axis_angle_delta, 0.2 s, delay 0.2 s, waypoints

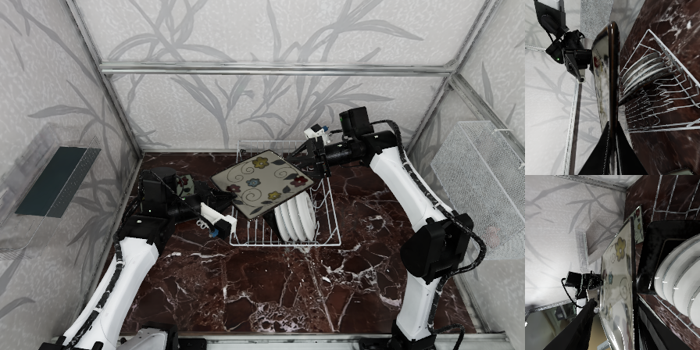R 396 -29 316, 2 94 -35, 4 -35 -93, 52. L 299 136 293, 47 -83 -31, -35 15 -92, 7. Camera -117 65 882, 64 -1 -77, 0 -100 1

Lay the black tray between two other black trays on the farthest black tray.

right position: 0.1 -1.6 0.1; rotation: -0.96 -0.11 -0.26 1.9; gripper: 5.2
left position: -0.1 0.0 1.1; rotation: -0.24 -0.95 -0.19 2.6; gripper: 0.0
